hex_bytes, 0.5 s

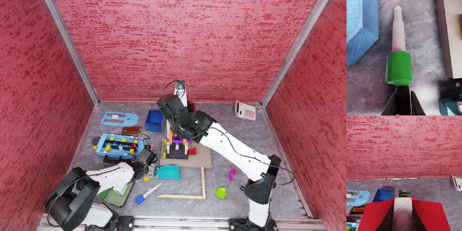R 28 515 507, 3 36 93, 100 0 -4, 22. L -130 873 376, 6 90 43, 99 0 -14, 21. Camera 898, 0 76 65, 100 -1 0

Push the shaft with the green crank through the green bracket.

800800800800800800FFF80F7FE7F680B7F57FEFFF
